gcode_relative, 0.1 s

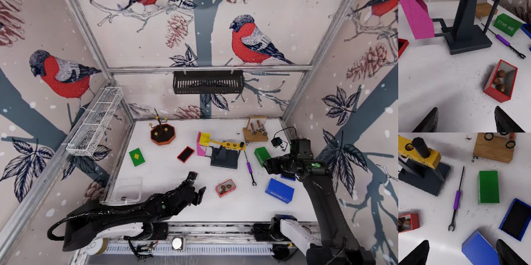R 255 -292 216, 55 15 -82, 27 -96 0, 76. L 183 57 113, 69 -51 -51, -51 -84 16, 62. Camera -121 34 899, 64 2 -77, 1 -100 -2

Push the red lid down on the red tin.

T1 G91 G1 X0.0 Y0.0 Z0.0 A0.0 B0.0 C0.0 S76.5
T2 G91 G1 X-0.3 Y18.1 Z7.4 A-0.6 B0.8 C4.7 S52.0
